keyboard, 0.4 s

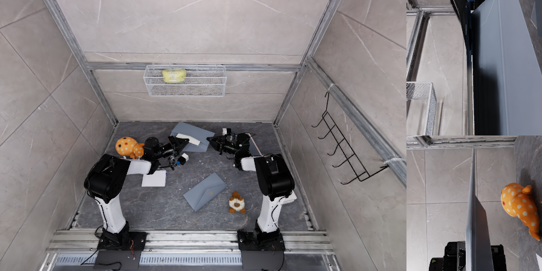R 38 702 572, -90 2 43, 0 100 -3, 5. L -78 703 563, 87 1 49, -1 100 -2, 2. Camera 894, 1 76 65, 100 -1 0

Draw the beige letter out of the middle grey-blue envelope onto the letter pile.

R> r2 x5 L> a18 r3 s37 x2
